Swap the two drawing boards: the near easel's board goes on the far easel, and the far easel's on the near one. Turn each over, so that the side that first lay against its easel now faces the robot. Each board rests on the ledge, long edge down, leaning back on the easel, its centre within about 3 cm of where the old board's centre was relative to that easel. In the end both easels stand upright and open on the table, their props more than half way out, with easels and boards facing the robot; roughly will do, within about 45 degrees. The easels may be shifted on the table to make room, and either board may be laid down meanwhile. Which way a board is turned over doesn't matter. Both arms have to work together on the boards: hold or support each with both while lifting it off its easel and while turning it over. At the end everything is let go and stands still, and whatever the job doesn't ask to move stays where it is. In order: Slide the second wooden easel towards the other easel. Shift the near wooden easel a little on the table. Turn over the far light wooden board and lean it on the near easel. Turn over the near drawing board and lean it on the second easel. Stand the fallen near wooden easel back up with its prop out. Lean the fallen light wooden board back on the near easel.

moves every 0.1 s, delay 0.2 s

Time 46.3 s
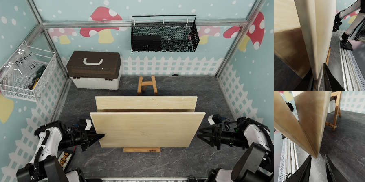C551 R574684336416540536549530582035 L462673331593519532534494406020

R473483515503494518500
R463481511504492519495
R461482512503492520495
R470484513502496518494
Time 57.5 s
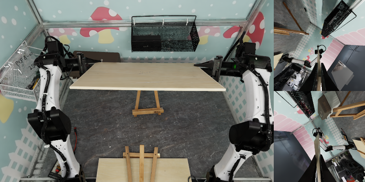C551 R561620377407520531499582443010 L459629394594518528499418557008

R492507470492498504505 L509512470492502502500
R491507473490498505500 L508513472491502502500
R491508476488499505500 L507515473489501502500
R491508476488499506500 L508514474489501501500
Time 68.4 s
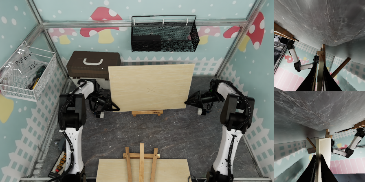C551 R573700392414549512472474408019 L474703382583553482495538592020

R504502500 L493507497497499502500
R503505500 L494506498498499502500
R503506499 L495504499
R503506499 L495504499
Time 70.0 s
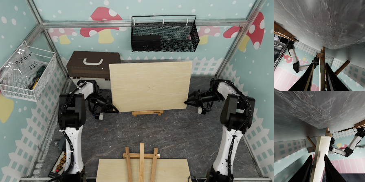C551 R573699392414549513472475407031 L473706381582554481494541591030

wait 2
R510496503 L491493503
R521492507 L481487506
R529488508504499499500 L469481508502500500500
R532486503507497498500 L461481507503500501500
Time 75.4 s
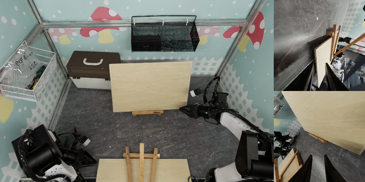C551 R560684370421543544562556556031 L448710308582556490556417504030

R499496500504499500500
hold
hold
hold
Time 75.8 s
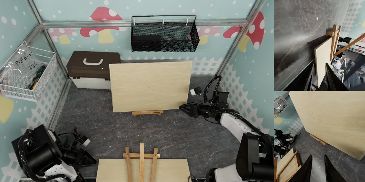C551 R559681371420540545561551561031 L448710308582556490556417504030

hold
R496500496506497498505
R491499493513493495505
R488499490520490493500
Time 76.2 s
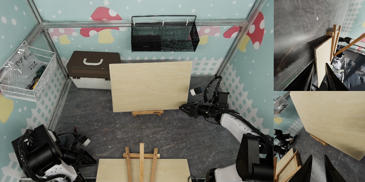C551 R559681371420540545560551562033 L448710308582556490556417504030

R487497490523489492500
R488497490525489492500
R487496491526489492500
R487496491527489492500
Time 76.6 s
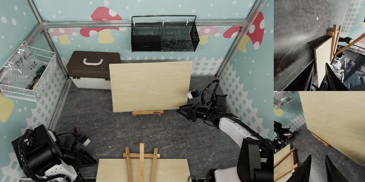C551 R554681366418537544555531578035 L448710308582556490556417504030

R487496491527489492500
R487495491528489492500
R487496491528489492500
R486496490528489492500
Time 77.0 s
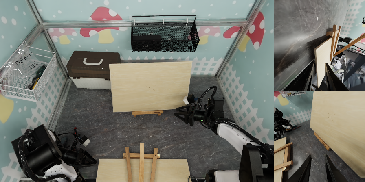C551 R549681362415532542546505588035 L448710308582556490556417504030

R486497490527490492500
R486497489527490493500
R486497489527491493500
R487497490528491493500
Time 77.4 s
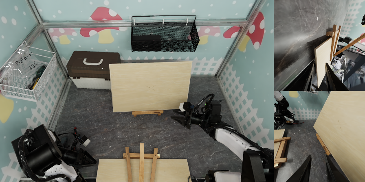C551 R544680358413529540536482592035 L448710308582556490556417504030

R486497490528491493500
R486497490528492493500
R486498489528493494500
R486499490528493494500
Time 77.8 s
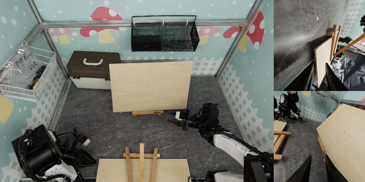C551 R539680353410524535523457587035 L448710308582556490556417504030

R487499491528494494500
R487499491528495495500
R487499490528495495500
R486499490528495496500
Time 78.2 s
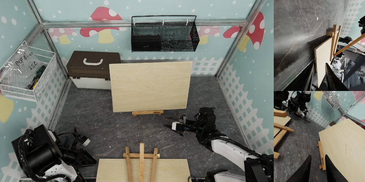C551 R533680347407520531510434574035 L448710308582556490556417504030

R486498491529495496500
R486499490529496497500
R486499490529496497500
R486500489529496497500
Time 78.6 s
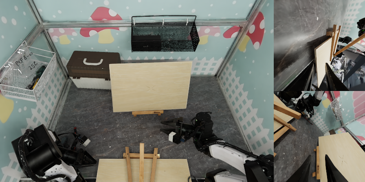C551 R527680341405516525500416555035 L448710308582556490556417504030

R486499490529496498500
R486501489528496498500
R486503489528497498500
R485503489527497498500
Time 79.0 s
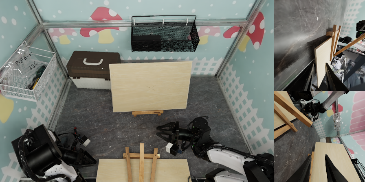C551 R522679334402511519494404528035 L448710308582556490556417504030

R486504490527497499500
R486504491527497499500
R487504492526498500500
R491502496520500500500
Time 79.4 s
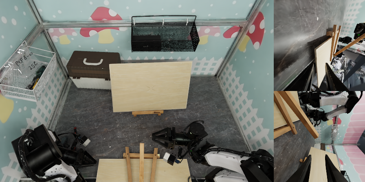C551 R516680326401508510492400498035 L448710308582556490556417504030

R493502499518501500500
R494503500515502500500
R493505500513502500500
R494506500511502499500
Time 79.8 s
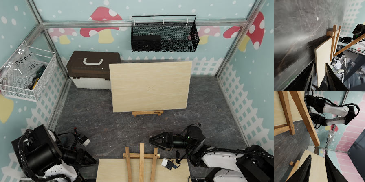C551 R513679323400506507493402480035 L448710308582556490556418504030

R496505502509502499500
R496504502508502499500
R496505502508502500500
R496506502507502499500
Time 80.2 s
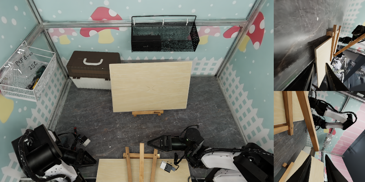C551 R511680320400505504494405470035 L448710308582556490556418504030

R497506504504504499500
R499504506502504499500
R499504508500505499500
R500504508500505499500
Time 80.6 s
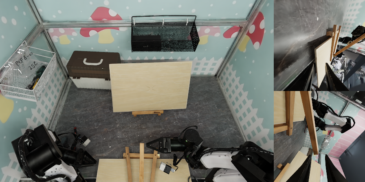C551 R510680318400505502495407464035 L448710308582556490556418504030

R500504508499505499500
R500504508499505499500
R500504507499504499500
R500504505
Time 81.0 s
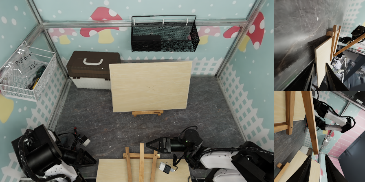C551 R510680319400505504494407463035 L448710308582556490556418504030

R500503503
hold
hold
hold
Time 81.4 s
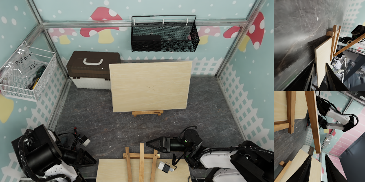C551 R510681321400506507492407464035 L448710308582556490556418504030

hold
R496503495 L503506500499500500500
R492505492500500501500 L505512499498500501500
R486508487 L508516498
R484508487501502502500 L511518495496499500500
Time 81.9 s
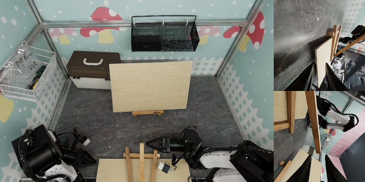C551 R509682319400506506492407464035 L447711308581557491558418504030

R484505488502504503500 L513514496497499499495
R486501492502505504500 L514510499498498499495
R489498496502505505500 L513506501
R493494501502505505500 L511503501499497498500
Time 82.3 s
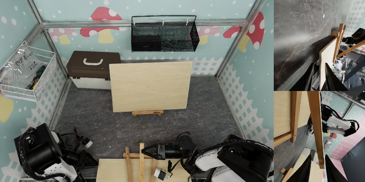C551 R504688313400508505491407464035 L450715307580559488559420505026

R495494501501504504500 L511502501500497498500
R496493501501503503500 L512501501500498498500
R496496499500502503500 L514501500
R496499499 L514501501500498498500
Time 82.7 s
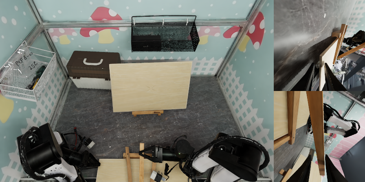C551 R502687313400505508492408462035 L452717307580559488560420505026

R497499499 L511501501500497498500
R498496500 L511501501500497498500
R499495500 L511501501500497498500
R499496500 L510500500500498497500
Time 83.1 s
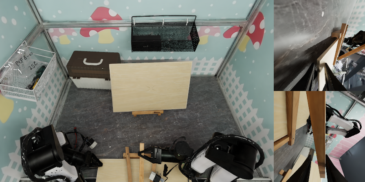C551 R501688312401505510492408462035 L455717307580559488560420505026

R499497499 L507499500500497497500
R499497499 L505499500500498497500
R499498499 L505499499500498498500
L505500499
